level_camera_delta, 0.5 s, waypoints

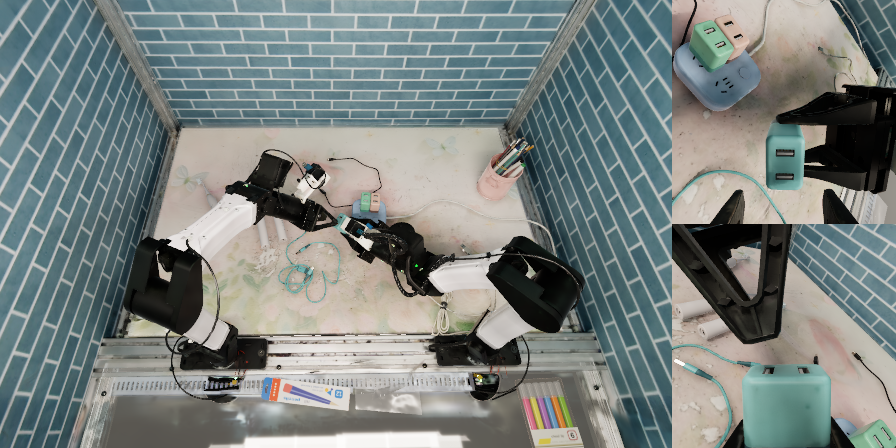R 43 803 440, -71 30 64, 52 -41 75, 41. L -13 762 441, 80 60 8, 50 -58 -64, 47. Camera 930, 1 87 49, 100 -1 0

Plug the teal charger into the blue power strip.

R500498502499501500459 L500504502499499500499
